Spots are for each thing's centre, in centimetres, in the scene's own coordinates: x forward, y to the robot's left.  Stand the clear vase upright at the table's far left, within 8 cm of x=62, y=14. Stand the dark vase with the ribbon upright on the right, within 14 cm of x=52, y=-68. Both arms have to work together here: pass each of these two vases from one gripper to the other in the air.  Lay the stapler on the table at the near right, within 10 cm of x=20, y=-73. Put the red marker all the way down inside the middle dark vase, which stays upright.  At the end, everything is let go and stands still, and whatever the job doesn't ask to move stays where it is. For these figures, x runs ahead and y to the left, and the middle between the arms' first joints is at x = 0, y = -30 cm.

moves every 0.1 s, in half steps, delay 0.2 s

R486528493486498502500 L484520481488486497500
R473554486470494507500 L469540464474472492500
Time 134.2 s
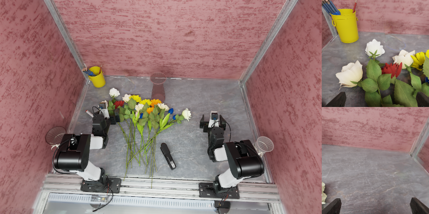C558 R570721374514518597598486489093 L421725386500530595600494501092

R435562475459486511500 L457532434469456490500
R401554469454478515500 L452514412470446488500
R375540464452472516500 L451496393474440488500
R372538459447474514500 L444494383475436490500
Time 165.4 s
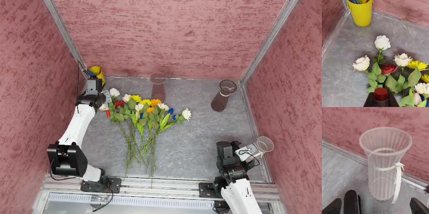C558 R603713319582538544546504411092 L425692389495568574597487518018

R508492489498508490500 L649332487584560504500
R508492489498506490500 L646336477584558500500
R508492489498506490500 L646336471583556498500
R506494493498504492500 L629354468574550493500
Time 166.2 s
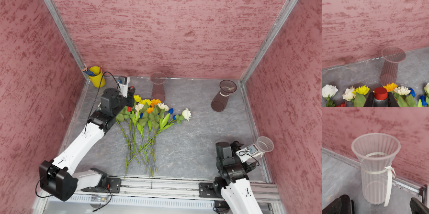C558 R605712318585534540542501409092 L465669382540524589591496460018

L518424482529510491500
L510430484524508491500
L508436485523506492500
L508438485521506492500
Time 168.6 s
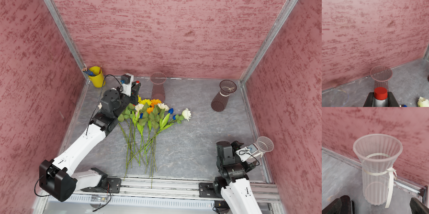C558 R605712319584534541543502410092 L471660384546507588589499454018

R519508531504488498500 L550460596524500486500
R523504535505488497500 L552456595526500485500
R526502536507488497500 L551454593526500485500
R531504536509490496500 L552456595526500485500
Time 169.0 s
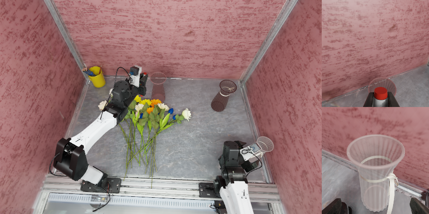C558 R610714320585534540542502409092 L480661401546500589589499454018

R531506538507488497500 L552462595524500486500
R532506540509488496500 L551462593524500486500
R534502539508488494500 L550462591524500486500
R532506536506490495500 L541474571523500487500
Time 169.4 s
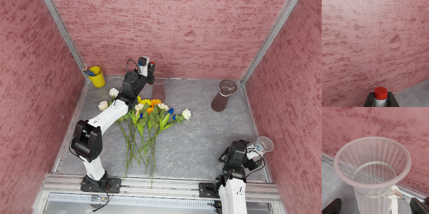C558 R617716322585535539541501409092 L489659418546489588589500454018

R534508530505492496500 L532490553521500488500
R526508523505494496500 L518528529509500496500
R519506517505494497500 L510556517500500500500
R510496515509494496500 L505578506487500506500
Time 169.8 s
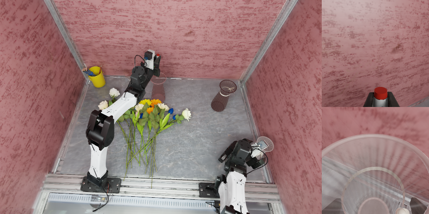C558 R623721325585538537541498409092 L495661430546480587588500453018

R503492512508494494500 L503600501478500510500
R500490509508494494500 L502624499467500518500
R498494505505496496500 L501634497459500522500
R499496503505496496500 L500616496456500523500
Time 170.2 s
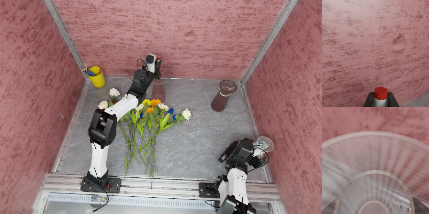C558 R624721326585537538541499409092 L495671430546488588588500453018

R499496503505496497500 L498594492458500522500
R499496503 L496576491459500522500
R499494503 L491556491461498521500
L490534489465498519500
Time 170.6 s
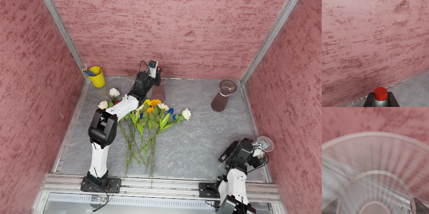C558 R624721327585535540543501410092 L495687429547513588588499453018

L490524489467498518500
L490524487467498518500
L490526487467500518500
L490530487465500519500
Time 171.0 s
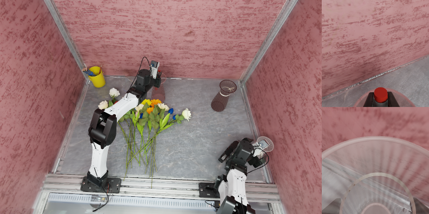C558 R624721327584534541543501410092 L495689428545527585588499453018

L490536487465500519500
L490546489465500519500
L490558489463500520500
L491562491463500520500
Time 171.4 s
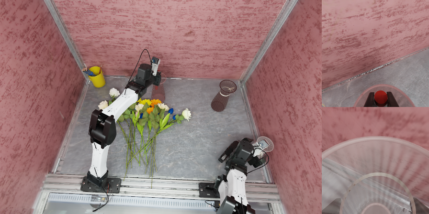C558 R624721327585534541543501410092 L494687427543540581589499453017

L490558489463500520500
L490554487465498519500
L489552485467498518500
L489552485468498517500
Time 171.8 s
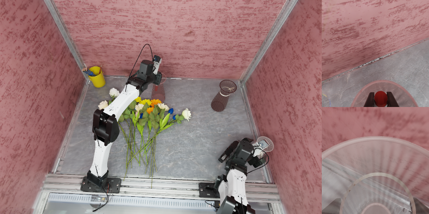C558 R624721327585534541543501410092 L494689427541551576588499453017

L490552487470500516500
L490548489474500515500
L491544491476500514500
L492536493481500511500
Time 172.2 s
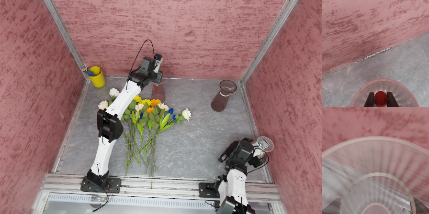C558 R624721327585534541543501410092 L495690428538559571589499454017

L493530494486500509500
L491532491488498508500
L492528493490498507500
L493526494491498504500
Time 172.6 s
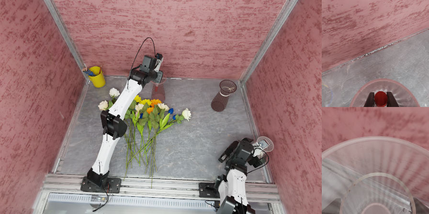C558 R624721327585534541543501410092 L495691428537562569589499454017

L494524496491500504500
L494524496493500503500
L495524498493498503500
L495524498493498503500
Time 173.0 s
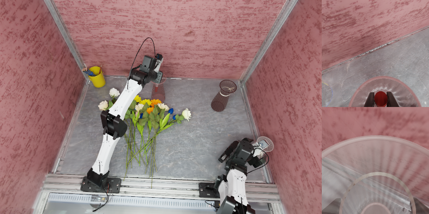C558 R624721327584535541543501410092 L494692427536563568589499454017

L495514498
L496512500
L500504500
hold
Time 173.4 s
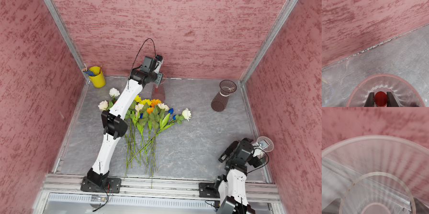C558 R624721327584535541543501410092 L494694427536566566589499454017

L501494502
L499494503
L501494502
L501494502
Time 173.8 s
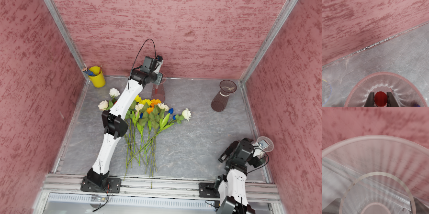C558 R624721327584535541543501410092 L494695426535566566589499454017

L501496502
hold
hold
R500500500499500498460 L501500502500500500514
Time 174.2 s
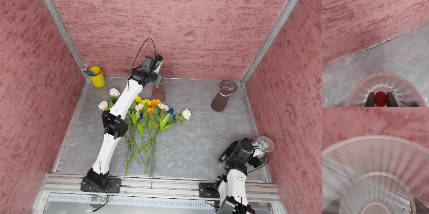C558 R624721327584535541543501410092 L494694427536566566589499454017

R500500500499500498460 L500500500500500500512
R500500500500500500460 L500502500500500500506
R500500500500500500460 L499504498
R500500500500500500460
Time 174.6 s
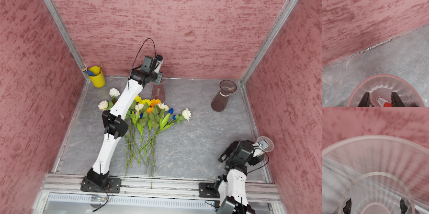C558 R624721327585535541543501410066 L494694427536566566589499454029

R500500500500500500460 L500496500
L502490504504500498500
L503484507507500497500
R499508498496500502490 L507470510513500494500
R497514495493500503490 L508456512518500491500
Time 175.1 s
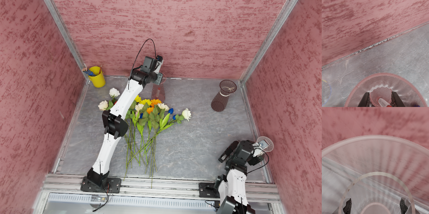C558 R624721327585535541543501410066 L494695427536566566589499454029

R496512491487500506490 L503424507527500487500
R494510487482500509490 L498402501533500485500
R489474492480496509490 L498372492539502479500
R488438497480490509490 L500346487547504473500
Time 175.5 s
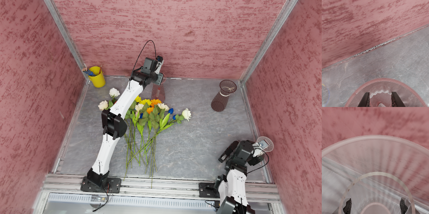C558 R623721326584535540543500410066 L495695428537563569589499454029

R477386507490478507490 L499326452550518470500
R469334515504468500490 L497314419551528467500
R443316534520450495490 L491330383545550465500
R417322548525434492490 L486348363544566466500
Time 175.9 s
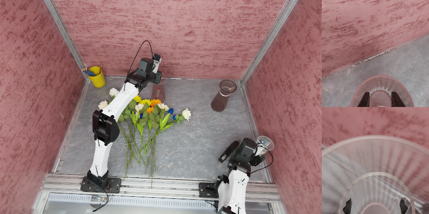C558 R620713325578547541550493413066 L493682421545549574586497450029

R393364560521420492490 L478394356538578469500
R379394566517412494490 L480432355534586473500
R368406572517408494490 L488466353531592476500
R363402572522406494490 L492484349530596479500
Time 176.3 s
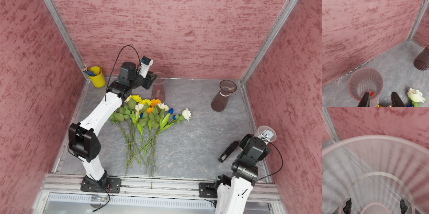C558 R608695329561543567574499433066 L486668400572530563567492427029

R360392569527406492490 L490492350529594477500
R361384566533406491490 L485494352529590477500
R358388565533406491490 L484496368525578477500
R357390562534404493490 L483498386524568480500
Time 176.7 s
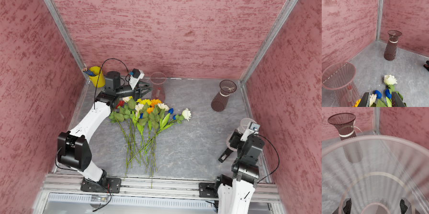C558 R589692337525546585595502470066 L482673382593519531533490406029

R355390558537404494490 L489492412519550484500
R354384556542404495490 L491488435516536488500
R352380553545404496490 L494482454515524490500
R351380549546402498490 L495478467514516493500
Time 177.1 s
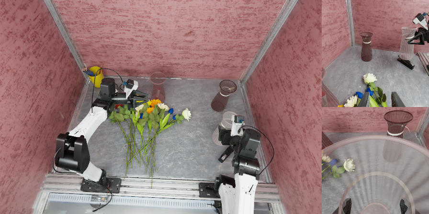C558 R568692344480549585598508518066 L480676370599510506507492401029

R351384544547402500490 L496480478514510496500
R349390541546402503490 L496482482512508497500
R345398538545402505490 L495482485510506498500
R342402535544402508490 L495484485508506498500
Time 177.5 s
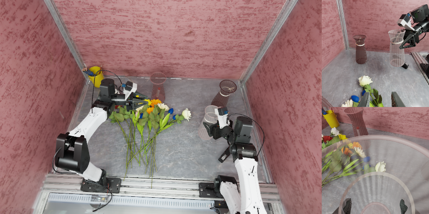C558 R549691351445548568581511558066 L480676369600508503503494400029

R337412535541404512490 L496486486505504497500
R335420534537406513490 L498490490
R330428534535412517490 L500496496
R332434533531416519490
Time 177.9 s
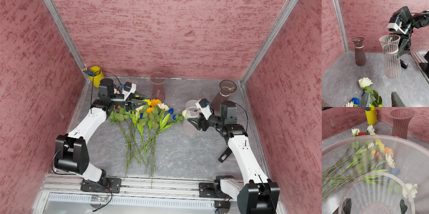C558 R530691358422546543554512584066 L479673367600507501501498400029

R348438526529428519490 L499504503
R368440521526440521490 L499504503
R403438506521454521490 L499504503
R429436500518464520490 L501504502
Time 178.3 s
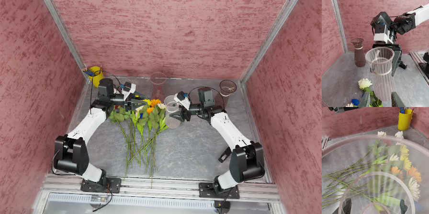C558 R507694366412544517524510597066 L479673367600507501501498400029

R456432492518472518490 L501504502
R472432489516478519490
R479436483513480518490
R479438483511482519490
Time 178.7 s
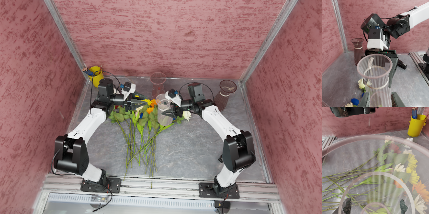C558 R501693368410542512516507598066 L479673367600507501501498400029

R479438483511482519490
R480440485510482517490
R482442486512484516490
R485454487509486514490
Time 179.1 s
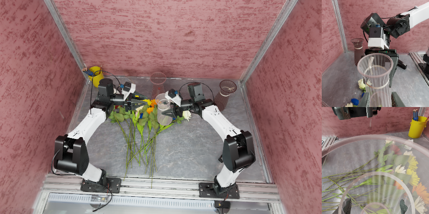C558 R501692368409541510514507599066 L479673367600507501501498400029

R491476486504490509490
R496488491503494505490
R498494496
R500496500
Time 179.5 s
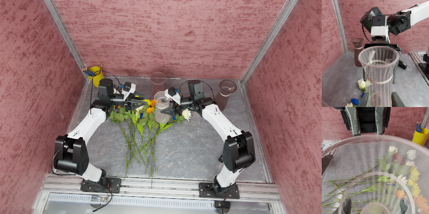C558 R499686366407535506508504600066 L479673367600507501501498400029

hold
hold
hold
hold
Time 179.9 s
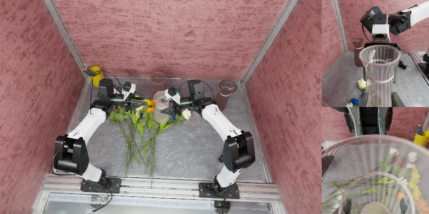C558 R499686366406534506507503600066 L479673367600507501501498400029

L501502502500500500540
L501502502500500500540
L501502502500500500540
L501502502500500500523
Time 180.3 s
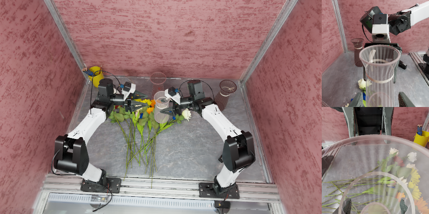C558 R499686366406534506507503600066 L479673367600506501501498400068

L500500500500500500514
hold
hold
hold
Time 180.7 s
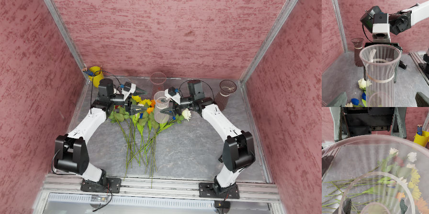C558 R499686366406534506507503600066 L479674367600507501501497400091

hold
L500496504503498501500
L499494507504496500500
L514498511503494501500
L529502515503494501500
L553508514
L574514511
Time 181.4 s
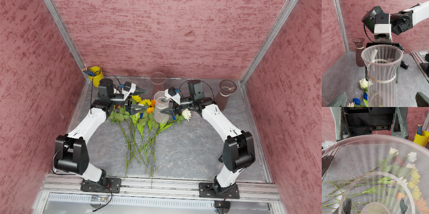C558 R499686366406534506507503600066 L480673368600507503503499400091

L583512507500498500500
L582508505499498498500
L564500505
L549494505504498498500
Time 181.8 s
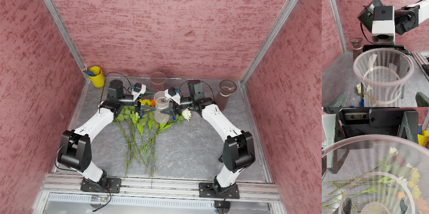C558 R499686366406535506508503600066 L493677368600508500500497400091

L527486509505496497500
L513482509505496497500
L507478510505496497500
L504478509505498497500
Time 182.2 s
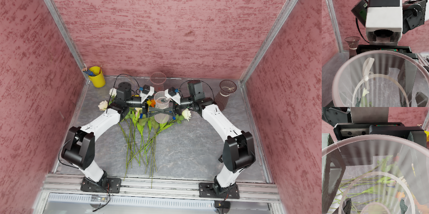C558 R499686366406535506508503600066 L499680367600508500501495400091

L505478506505498497500
L505478506507500497500
L504480505505500497500
L504486503
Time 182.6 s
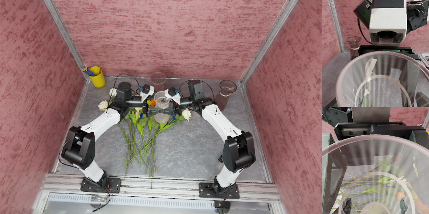C558 R499686366406535506508503600066 L499679368600508501502496400091

L503494501
hold
hold
hold
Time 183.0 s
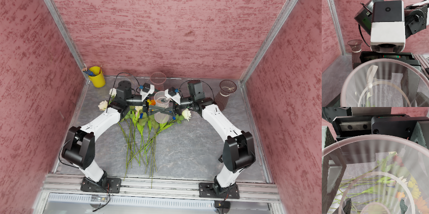C558 R499686366406535506508503600066 L499677368600507501501498400091

L500502500500500500460
L500502500500500500460
L498502501500500500460
R498500496 L496500506500496500460
R498500496 L498500505500496500460
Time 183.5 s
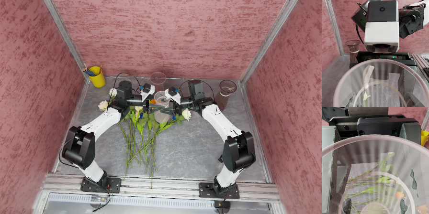C558 R499686367406535507508503600066 L500677368600507499500498400065

R498500496 L497500504500498500460
L497500504
L497500504
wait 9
R499500498498498501528
R499500498498498501528
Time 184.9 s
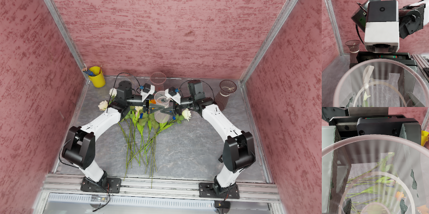C558 R499686367406535507508503600066 L500677368600507499500498400065

R499500498498500501524
R502512508496504497500 L500494491
R502512510498504496500 L500494487504506498490
R502512510498504496500 L501494488504506498490
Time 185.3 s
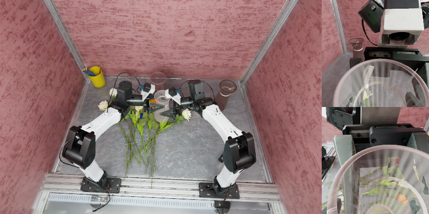C558 R499684365406533505506502600092 L500678369600508503503496400065

R503512505 L501494488504506498490
R503514501496502495500 L499494489504506498490
R518518491496498495500 L500494491
R533520482493494494500 L500494491502504499490
R572508492494500496500 L488490503502496499490
R605494506495508498500 L474490519502486499490
R625486516495524498500 L438484547503470501490
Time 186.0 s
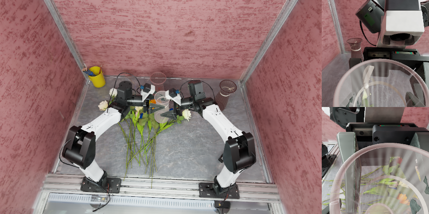C558 R501685364406534502503501600092 L500678368600508501501495400065

R622484515496532497500 L408474568504456500490
R604496495493536499500 L378462584508442498490
R588516480487540500500 L367456588510438498490
R565530483484534499500 L365460589508436498490
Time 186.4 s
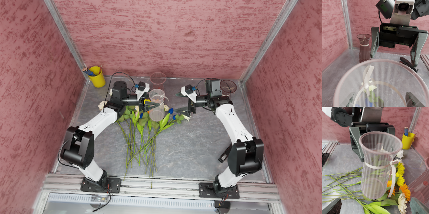C558 R520679367407532518518496598092 L488679377598509517518494402065

R547528497486528498500 L364462591508436498490
R530526512488520497500 L361466590509436500490
R523534516485516496500 L359466589509436500490
R518536514485514496500 L357464586511436499490
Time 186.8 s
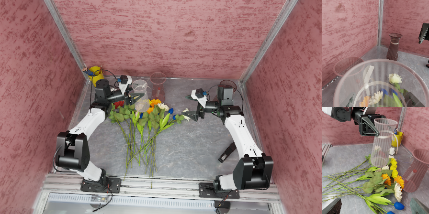C558 R527678363409531528528497596092 L466678390588510546547494412065

R517536512487512495500 L355462587512436501490
R516536510487512495500 L352462588512436501490
R516532510487512495500 L349462592514434502490
R513528509489510496500 L346464595514434502490
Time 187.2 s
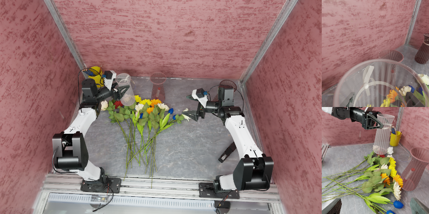C558 R527679363410531529530499595092 L444679402570512571571494430065

R507518506492506497500 L343464594517434503490
R504512503 L342462591520436504490
R501506502 L338458588522436505490
R500506500 L343464584525440506490
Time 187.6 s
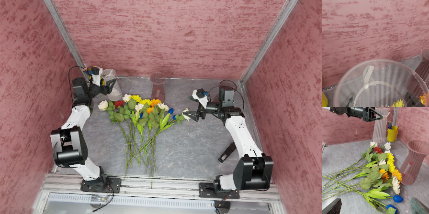C558 R529682364411534532534501594092 L422683414546515588589494455065

R500504500 L347468579528444507490
L373490567528452507490
L392506558527460505490
L429516541525472506490
